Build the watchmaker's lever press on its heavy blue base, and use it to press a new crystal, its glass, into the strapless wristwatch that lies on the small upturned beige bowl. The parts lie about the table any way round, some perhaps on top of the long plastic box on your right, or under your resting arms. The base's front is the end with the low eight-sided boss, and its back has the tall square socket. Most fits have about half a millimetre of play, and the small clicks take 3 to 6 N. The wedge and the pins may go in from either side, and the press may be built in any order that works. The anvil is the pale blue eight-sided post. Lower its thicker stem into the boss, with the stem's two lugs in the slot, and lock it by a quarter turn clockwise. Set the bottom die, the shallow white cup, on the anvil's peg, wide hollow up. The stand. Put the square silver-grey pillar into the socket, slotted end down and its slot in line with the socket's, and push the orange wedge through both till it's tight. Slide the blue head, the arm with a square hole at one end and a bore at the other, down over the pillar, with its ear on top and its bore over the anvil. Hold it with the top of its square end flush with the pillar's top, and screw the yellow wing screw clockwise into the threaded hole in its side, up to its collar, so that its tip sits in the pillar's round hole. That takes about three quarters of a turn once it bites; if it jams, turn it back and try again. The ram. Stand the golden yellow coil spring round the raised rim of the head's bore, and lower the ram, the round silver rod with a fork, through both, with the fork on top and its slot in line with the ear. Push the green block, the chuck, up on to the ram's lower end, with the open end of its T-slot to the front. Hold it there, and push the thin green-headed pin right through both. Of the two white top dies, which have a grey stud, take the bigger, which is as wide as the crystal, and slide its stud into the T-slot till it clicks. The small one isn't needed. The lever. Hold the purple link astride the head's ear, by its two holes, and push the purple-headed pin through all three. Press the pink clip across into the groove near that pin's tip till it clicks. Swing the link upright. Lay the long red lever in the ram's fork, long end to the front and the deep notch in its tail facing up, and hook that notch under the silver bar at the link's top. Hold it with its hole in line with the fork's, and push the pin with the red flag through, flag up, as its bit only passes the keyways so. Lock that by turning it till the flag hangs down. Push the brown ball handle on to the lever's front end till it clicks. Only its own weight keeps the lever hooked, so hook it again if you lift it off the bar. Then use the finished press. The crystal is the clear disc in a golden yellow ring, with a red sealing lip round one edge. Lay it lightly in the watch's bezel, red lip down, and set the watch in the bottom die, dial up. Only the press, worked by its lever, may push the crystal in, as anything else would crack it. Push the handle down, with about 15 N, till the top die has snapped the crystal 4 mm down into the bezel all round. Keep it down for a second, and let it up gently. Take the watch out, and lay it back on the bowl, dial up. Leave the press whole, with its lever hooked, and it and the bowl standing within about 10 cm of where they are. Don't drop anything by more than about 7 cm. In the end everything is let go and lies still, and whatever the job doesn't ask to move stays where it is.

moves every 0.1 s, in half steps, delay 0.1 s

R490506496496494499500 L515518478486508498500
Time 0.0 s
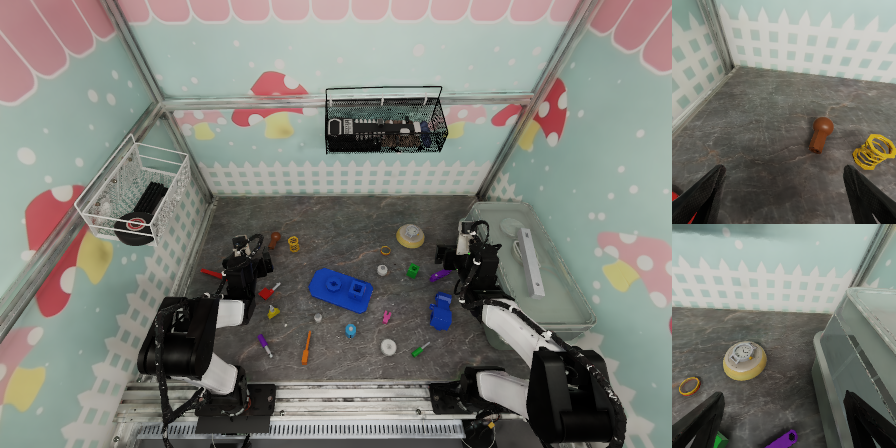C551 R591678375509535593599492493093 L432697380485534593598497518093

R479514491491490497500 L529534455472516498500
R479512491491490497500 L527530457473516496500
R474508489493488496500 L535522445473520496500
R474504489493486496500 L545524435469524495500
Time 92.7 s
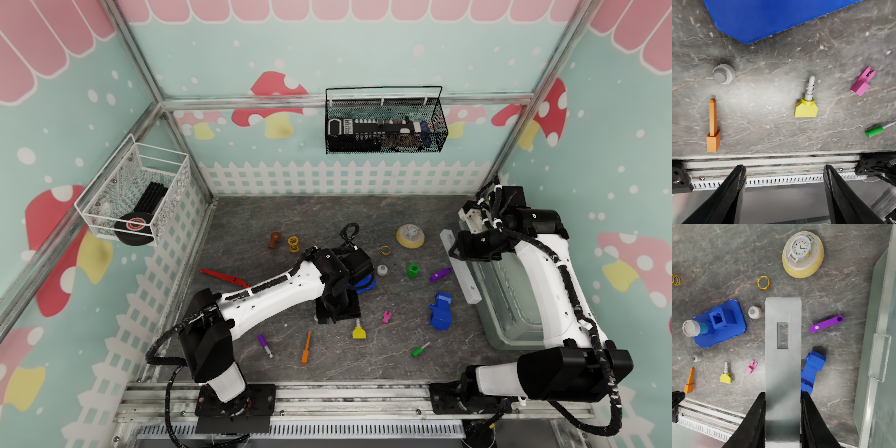C551 R578662352474591533596526506024 L504690320514599496599486510059

R423518474496488521490 L436440500531488491500
R422520472495486523490 L434442500530488492500
R423520471492486523490 L432444499528488494500
R423522468489486523490 L431444497528486494500
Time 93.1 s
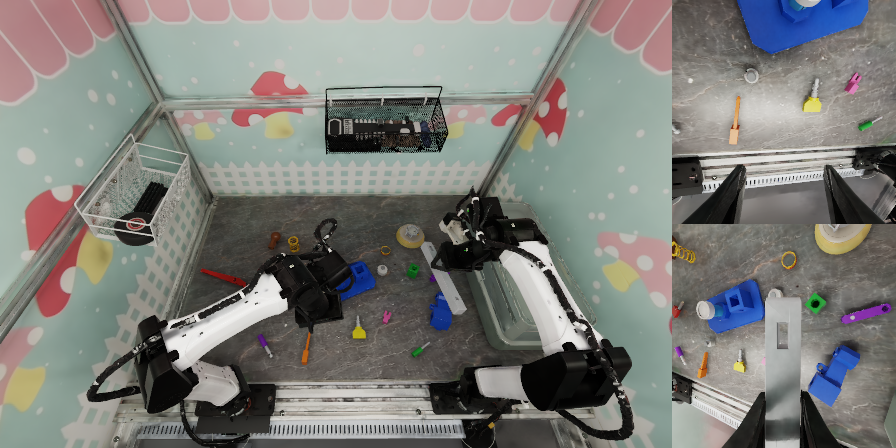C551 R566668347464590525593533512024 L494680318521597509597478511059

R423522465488484524490 L429444496528486494500
R424520464486484523490 L429446496527486495500
R428522465482484524490 L428446497528484494500
R431522465478484523490 L428446497528484494500
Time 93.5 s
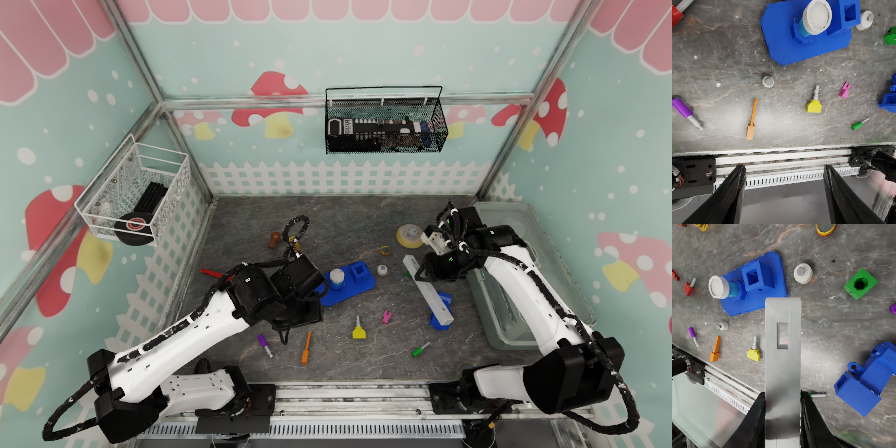C551 R556674341456589513589542518024 L484670316526594523595471512059

R436526469476486522490 L431448497525484494500
R440526470474486519490 L431442500528484494500
R446522470475486518490 L434438503530484492500
R450516474476488516490 L439432503531486491500
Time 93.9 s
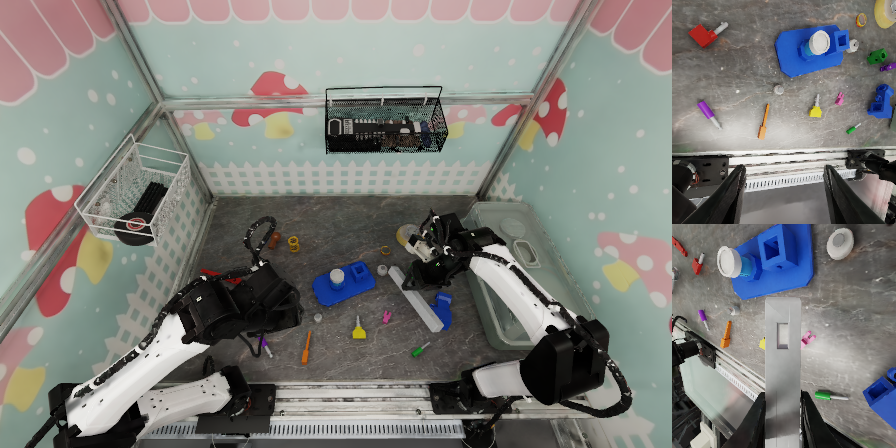C551 R548680337449586499584550520024 L473663313528590534593466513059

R457514476478490515490 L449430507531496496500
R463512478478492512490 L456434508531508505500
R473506482483494509490 L475448512530518518500
R480498484487498507490 L488462513529526525500
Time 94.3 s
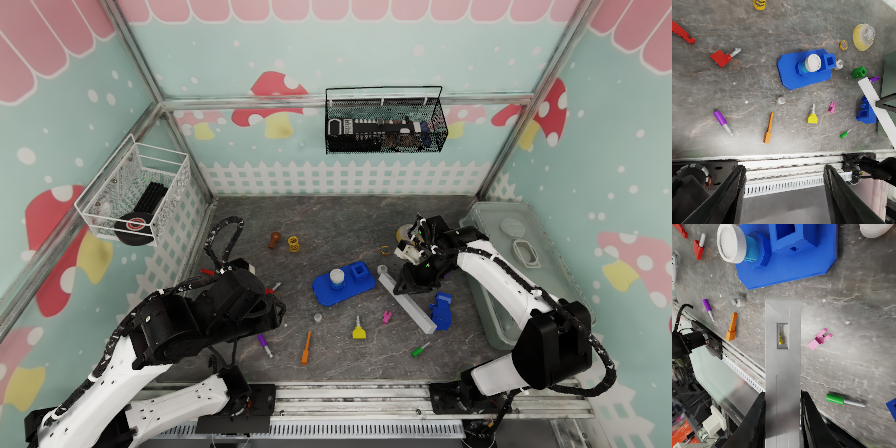C551 R543684335447584489582554520024 L465654312530584545592462509059

R486490486493498507490 L502468513528528529500
R488486486493500507490 L513472515529530530500
R488486486493500507490 L526476516529532530500
R488486486493500507490 L532478516529530528500
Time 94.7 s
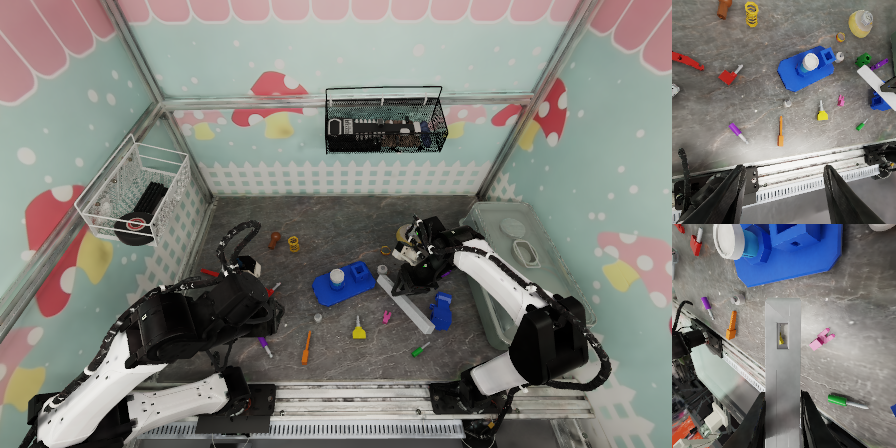C551 R542685335447584488581555520024 L466651311526584548596476490059

R490488488494500506490 L540480516530530526487
R494490492496500504490 L547480514529532525488
R497492494 L556482514529532525493
R500494497 L563482515530532523500
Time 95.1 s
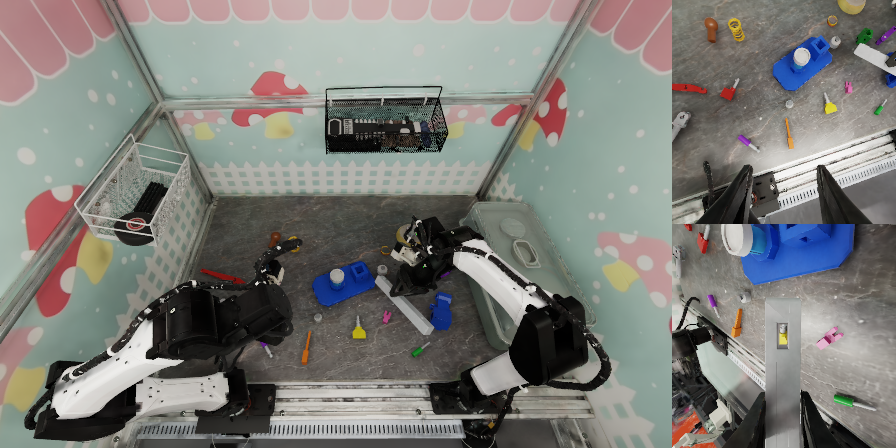C551 R540684334444582486580557519024 L472652310522584550595493469048

R501494499 L570484514530534523500
R501494501 L577484512530534521500
R500496503 L582484512529534519500
R500496503 L588486512530534518500
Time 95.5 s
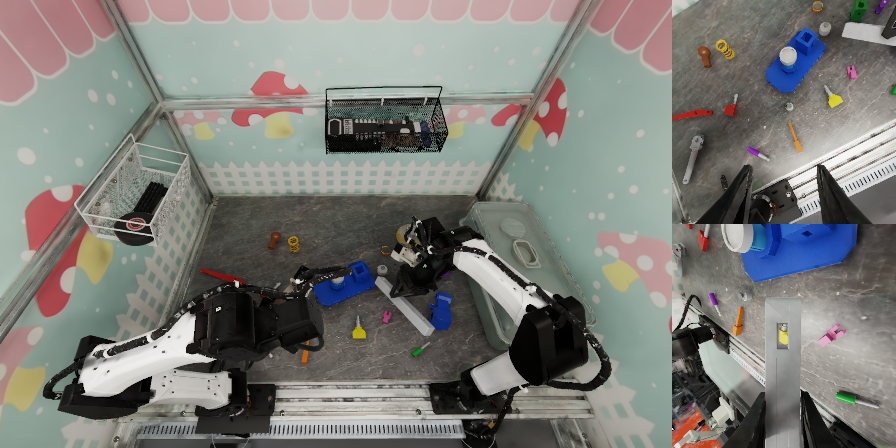C551 R540683334444582485580558518024 L482655310517583553586514451048

L591486512529534516500
L594488512529536516500
L596488512529536516500
L598488510529538519500
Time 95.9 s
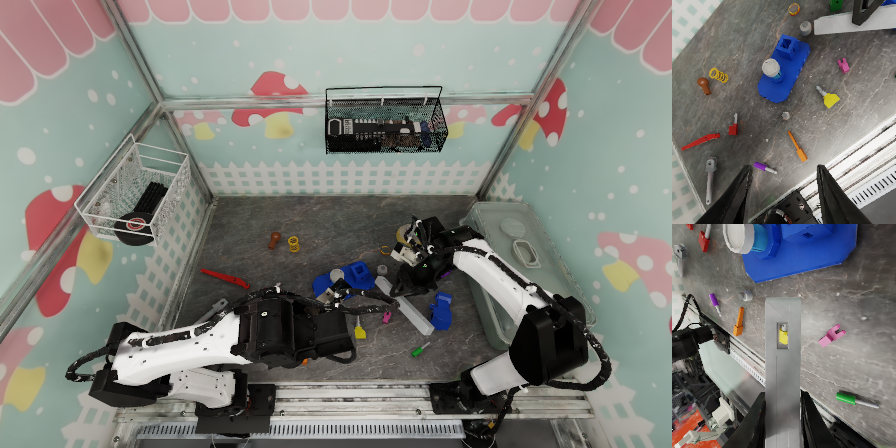C551 R540683334444582485580558518024 L493658309514581556572530438048

L599490509529538519500
L601490508529538519500
L601492508529538519500
L601492508527538518500
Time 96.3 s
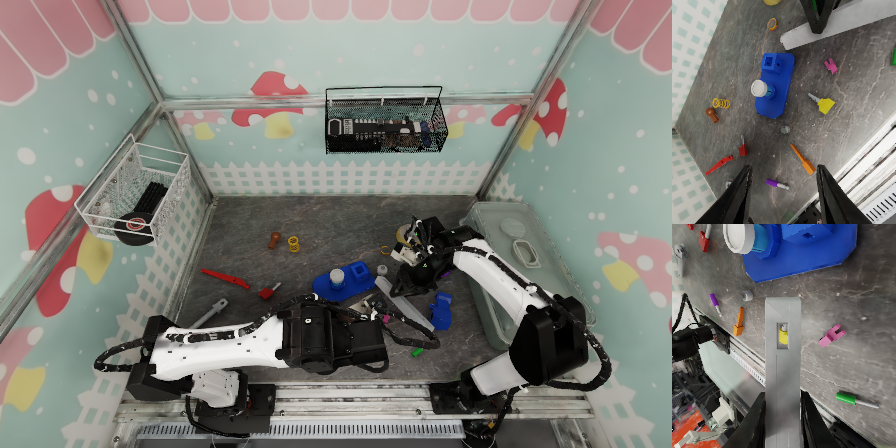C551 R540683334444582485580558518024 L506661309513579560552546428048

L599494509527538518500
L598494510529538519500
L596494509527540521500
L596494509527540521500
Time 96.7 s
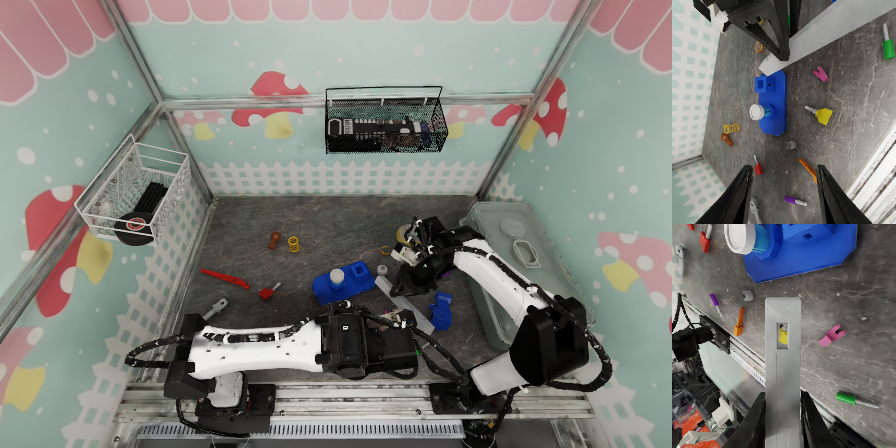C551 R540683334444582485579558518024 L518665309514576564530558424048

L594496509527540521500
L588496509526538519500
L570490508523528511500
L562488507520526508500
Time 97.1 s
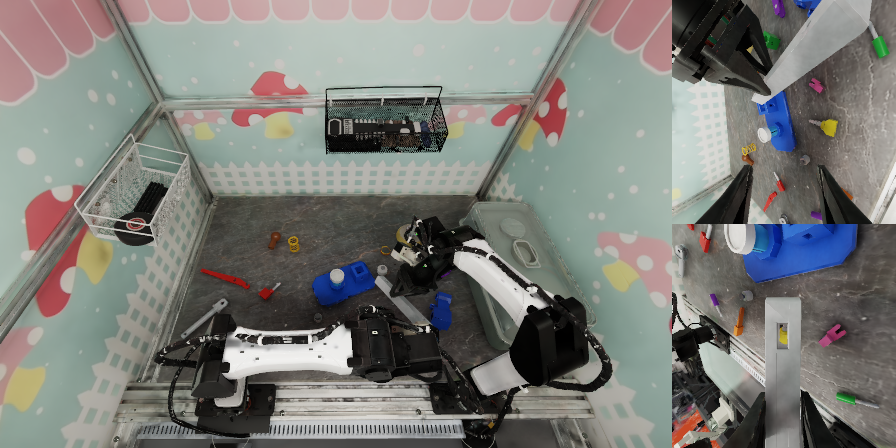C551 R540683334444582485579558518024 L529668310515573566505567426048

L557486507520522505500
L560486507520522505500
L552488506517518502500
L547488506516516501500
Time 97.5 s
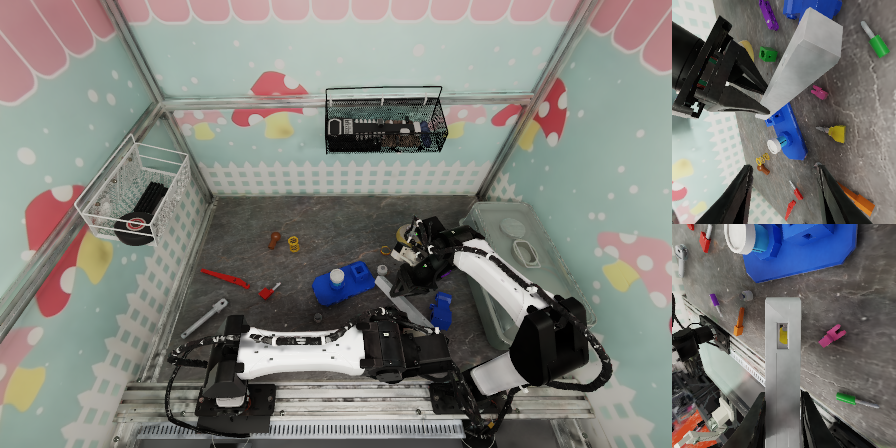C551 R540683334444582485579558518024 L534670311517571568490570429048

L544486506514514500500
L543486507514512500500
L543488507514512500500
L541488509514512500500
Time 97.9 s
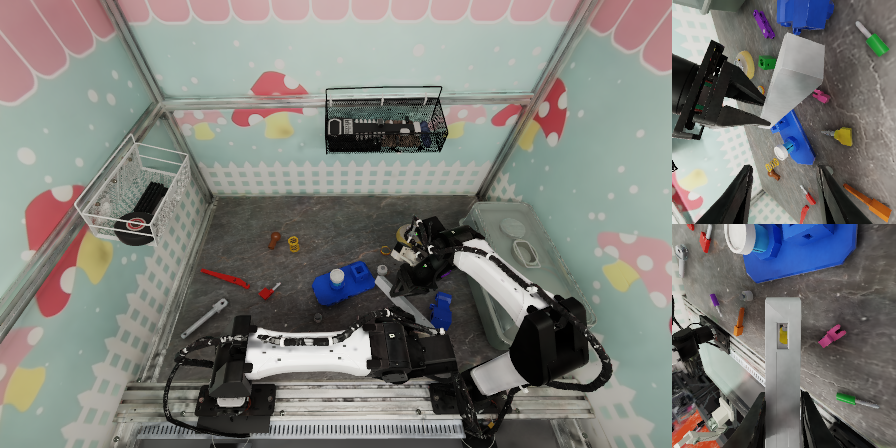C551 R540683334444582485579558518024 L537671311518570569481571433048

L538486509513510495500
L534484508511506494500
L528482505510502490500
L526484505508500491500
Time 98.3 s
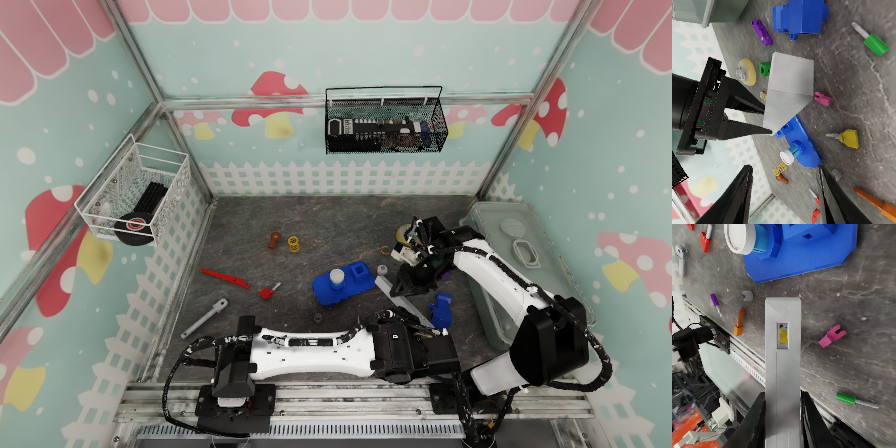C551 R540683334444582485579558518024 L539672311520569569474572435048

L526484505507498490500
L523484505507498490500
L520486502507498490500
L511490503504498493500
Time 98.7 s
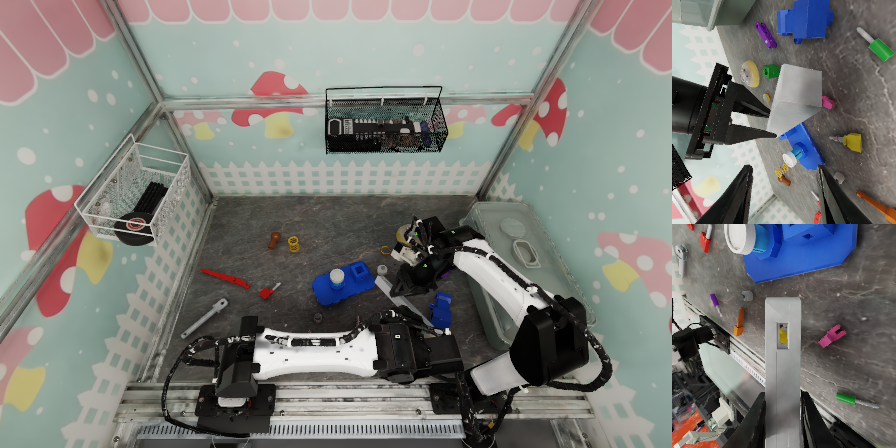C551 R540683334444582485579558518024 L541671312521568571476574437048

L507492501
L504496498
hold
hold
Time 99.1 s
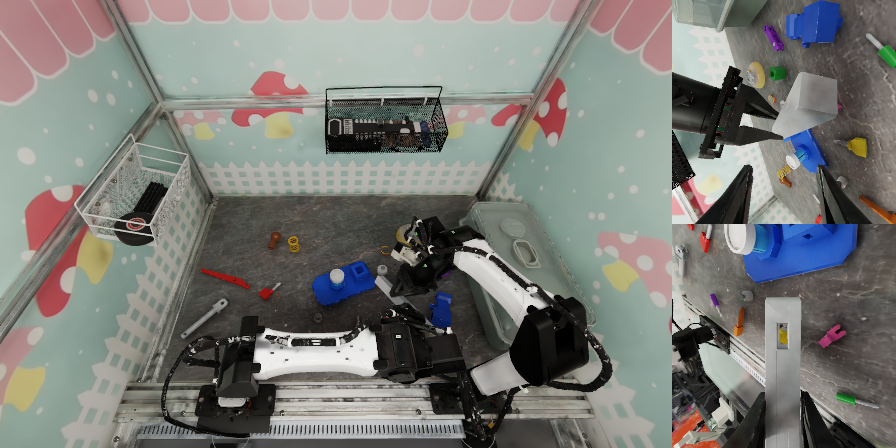C551 R540683334444582485579558518024 L542670313522566572478575438048

L500504497
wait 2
L507508501503506506500
L513512507506512511500
L513512507506512511500
L513514510507514515500
L510514512507516515500
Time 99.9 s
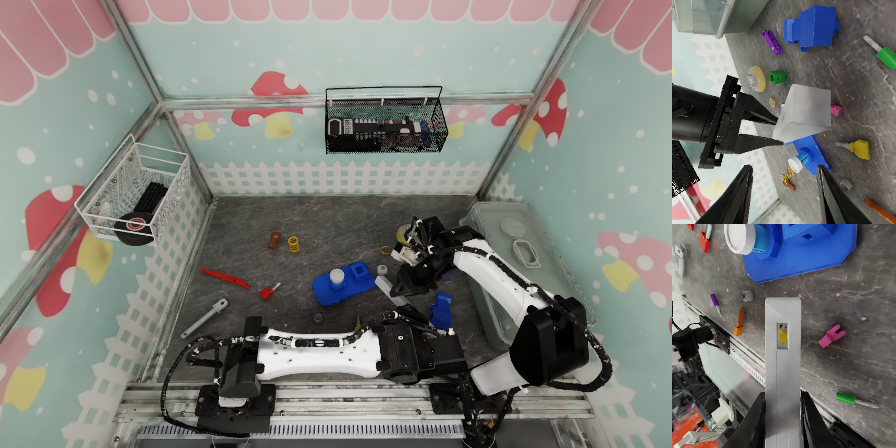C551 R540683334444582485580558518024 L544671313523565572474576440048

L506512511507514513500
L505514513507514515500
L503516514507514515500
L499516516507512515500
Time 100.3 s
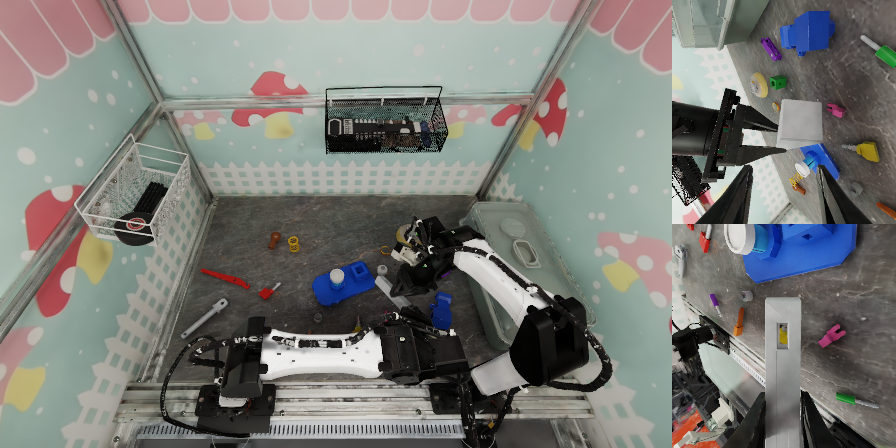C551 R540683334444582485580558518024 L546672313525564572466576445048

L495522517506510517500
L493518516505506513500
L493514513503504508500
L492512512502502507500
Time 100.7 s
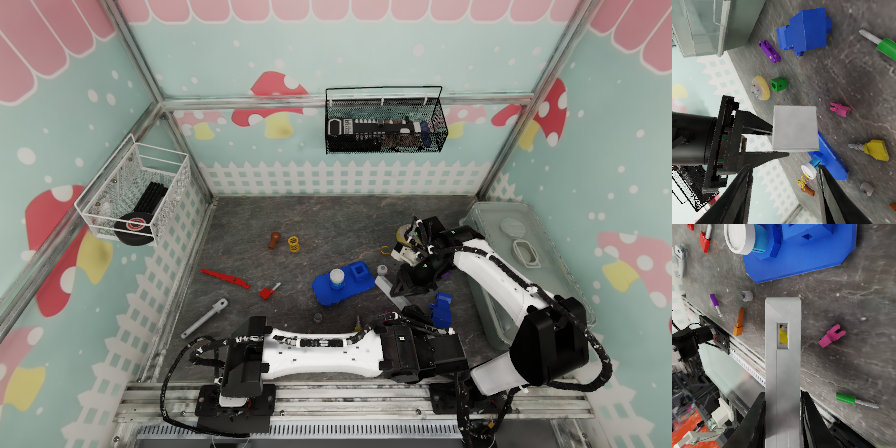C551 R540683334444582485580558518024 L546673314526564573460576448048

L492512512502500507500
L490510510502500507500
L490510510502500507500
L492510509
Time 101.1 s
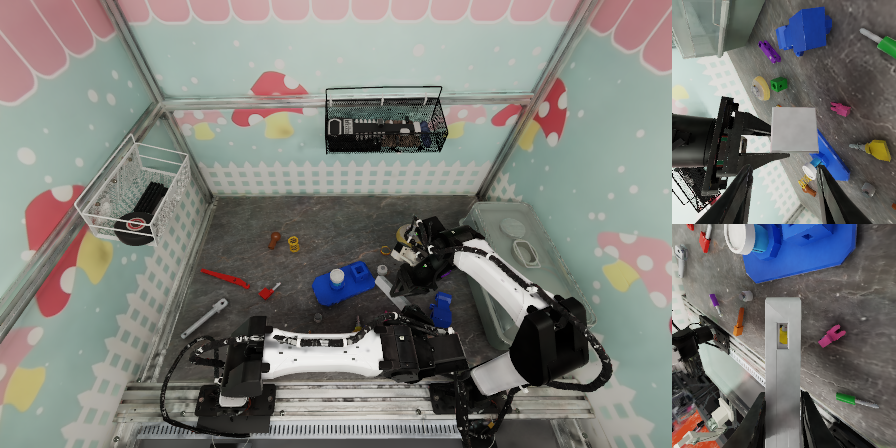C551 R540683334444582485580558518024 L546673314526564573459575448048

L494508506
L499504501
hold
hold
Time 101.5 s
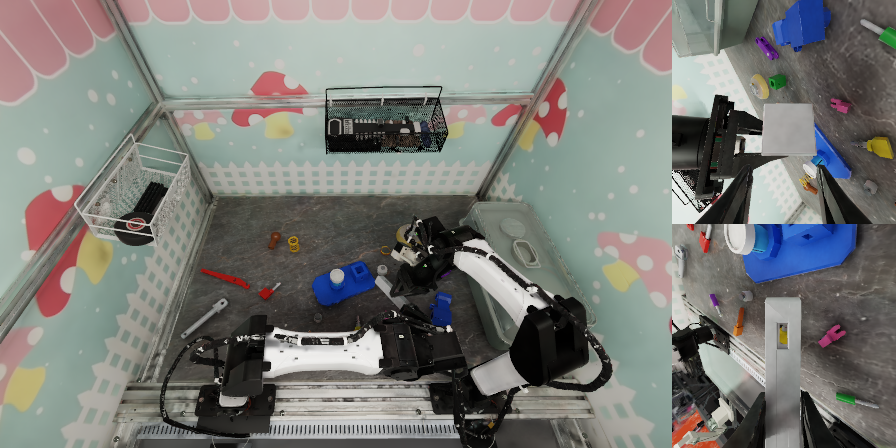C551 R540683334444582485580558518024 L546674315524564573458575449048

L509510511500500497500
L516516521501500496500
L518516522
L518516522
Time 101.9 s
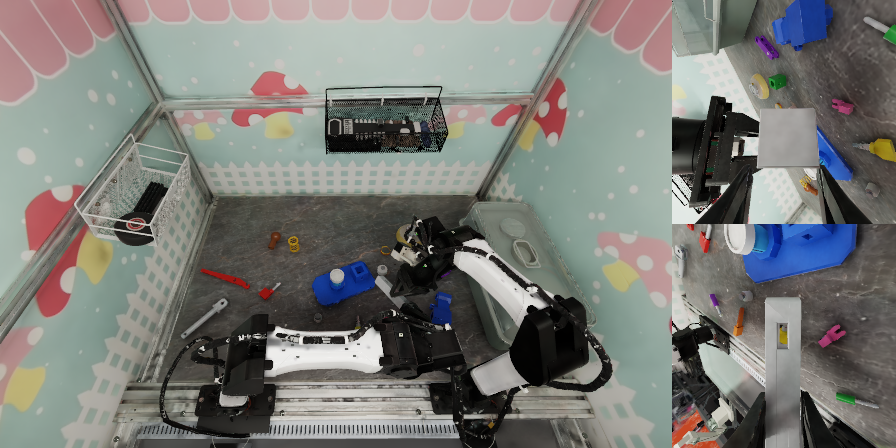C551 R540683334444582485580558518024 L546676317524563574458575449048

L516514518
L513514515
L513512510
L510512507
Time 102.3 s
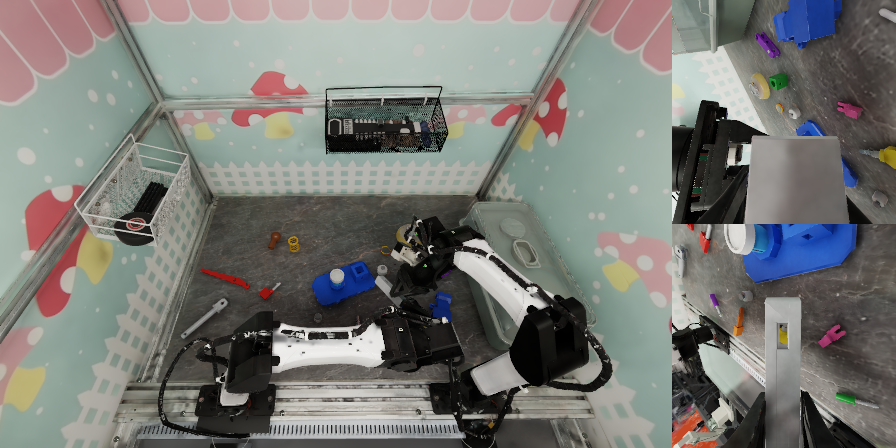C551 R540683334444582485580558518024 L547678321524562575458576450048

L511512505
L509514508496502499500
L509514508
L509512505
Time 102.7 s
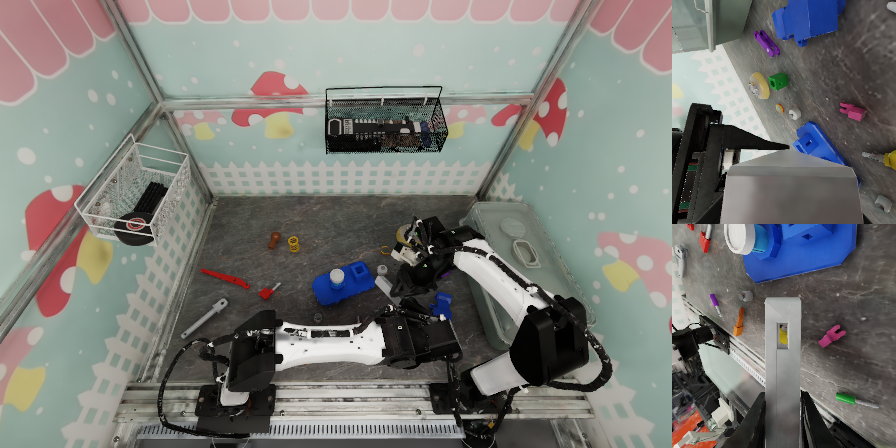C551 R540683334444582485580558518024 L547680323523562575458576450048

L508508500
L510504496
L510504493
L508504494
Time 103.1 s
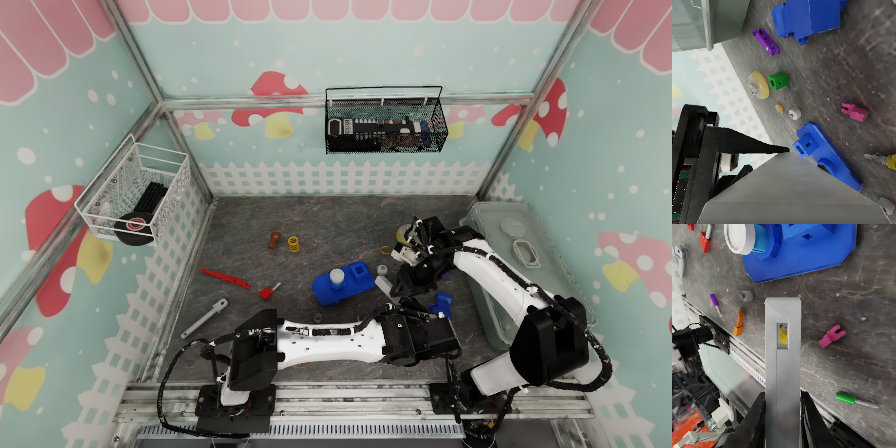C551 R540683334444582485580558518024 L547681324523562575458576450048

L508504494
L508504494
L504502496
L503500497
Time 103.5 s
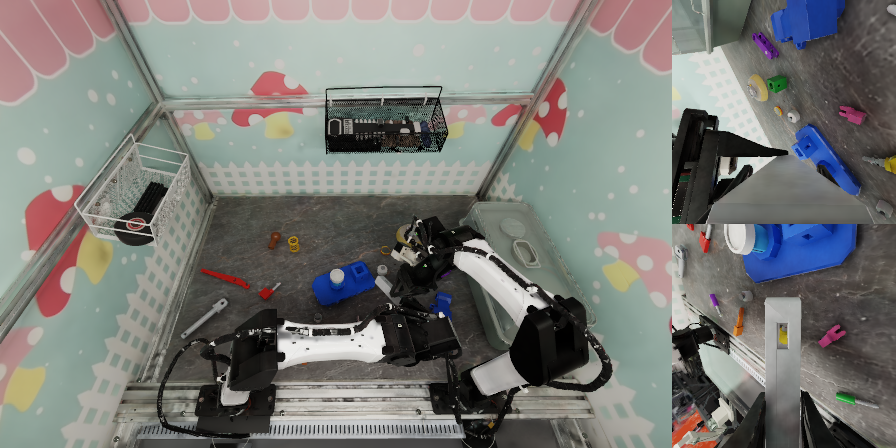C551 R540683334444582485580558518024 L548681323524563574458575449048

hold
L500498500500500500463
L500498500500500500463
L500498500501500499480
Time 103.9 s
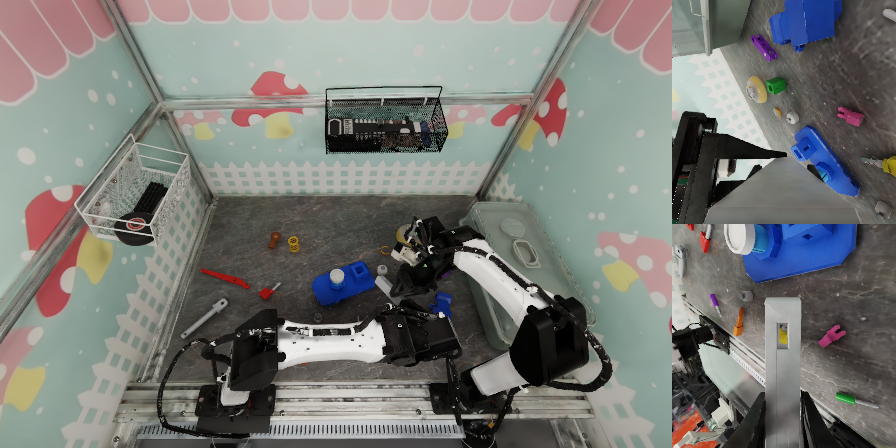C551 R540683334444582485580558518024 L548682323525564573458575449028

L501496501503500500488
L500496500503500500488
L500496500503500500488
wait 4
L500498503
L500498503
L500496503
hold
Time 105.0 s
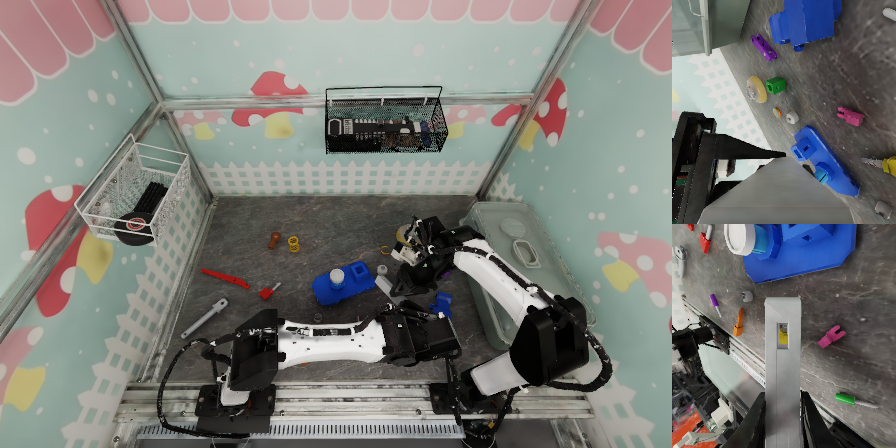C551 R540683334444582486580558519024 L548682323524564573458575449024

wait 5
R500500500500500500514
R501500499500500500511
R501500499499500501509
R503502497 L499494501
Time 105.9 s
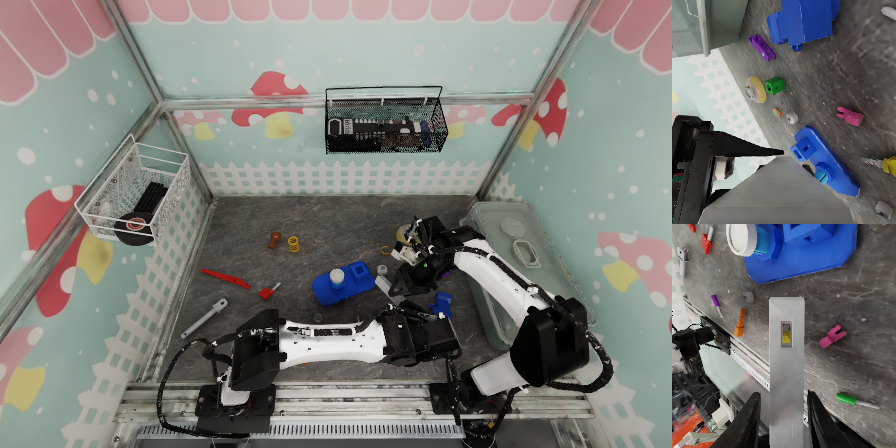C551 R540682334444581486579558519035 L548682323524564573457575449024

R508498494497498497500 L499490501
R514494491496496496500 L499490501
R524480492496496496500 L499490501
R531470494494496497500 L500492500
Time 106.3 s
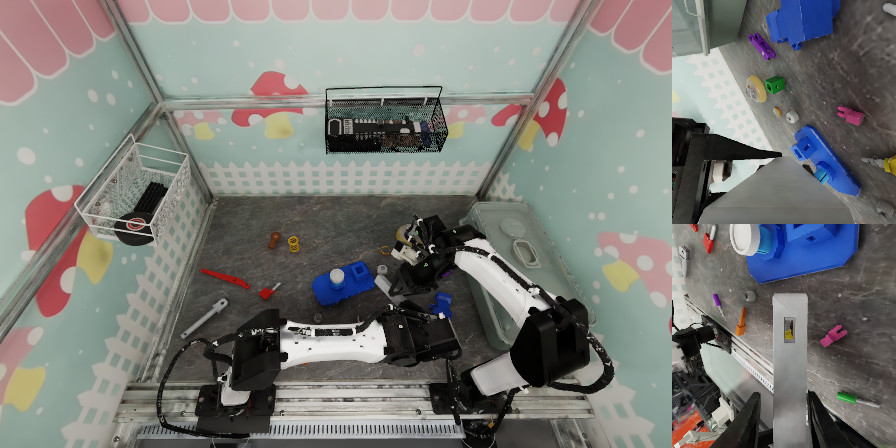C551 R541681334444581486579558519035 L548682323523563574457575450024

R534464502497498497500 L501494499
R531466508499500499500 L500494497
R524484504 L501494499
R516502498494498497500 L501494499
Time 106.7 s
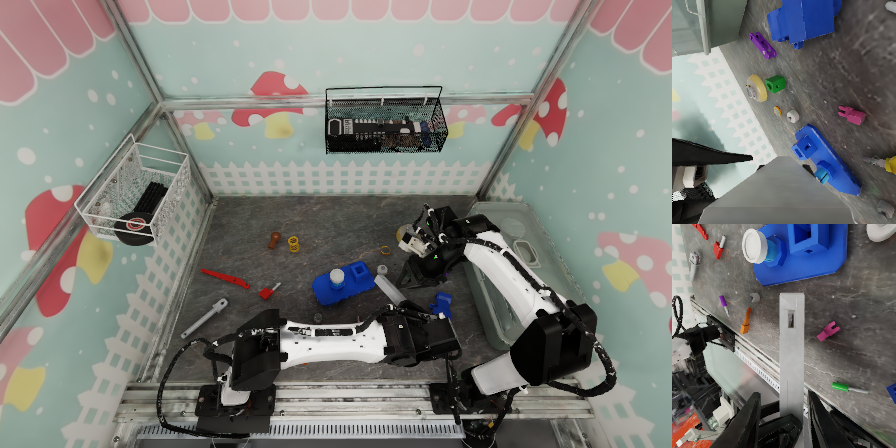C551 R544674335443581488579558520035 L548682323523563574457575450024

R508514494491496497500 L501494499
R507514496493498499500 L500494497
R504514498494498497500 L501494499
R506514500494498497500 L501494499
